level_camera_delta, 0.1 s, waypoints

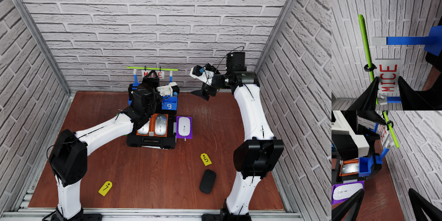R 141 541 600, -68 51 52, 28 -48 83, 91. L -46 535 627, 7 -2 100, 0 100 2, 43. Camera 881, 1 77 63, 100 -2 0

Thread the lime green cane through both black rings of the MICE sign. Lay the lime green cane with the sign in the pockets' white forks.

R500500500500500500501 L502518500499500501494
